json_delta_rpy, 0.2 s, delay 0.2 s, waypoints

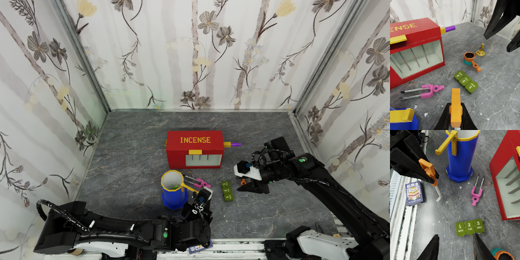R 187 -104 201, 1 73 -69, 100 -2 0, 41. L 139 19 161, 78 -50 -38, -54 -84 1, 12. Camera -123 75 891, 63 -2 -77, -1 -100 1

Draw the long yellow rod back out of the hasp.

{"right": {"position": {"x": -0.2, "y": -0.3, "z": 0.8}, "rotation": {"roll": -0.3, "pitch": 0.0, "yaw": 0.3}, "grip": 0.44}, "left": {"position": {"x": 7.2, "y": 12.9, "z": -0.7}, "rotation": {"roll": -1.1, "pitch": -1.5, "yaw": 2.0}, "grip": 0.00}}
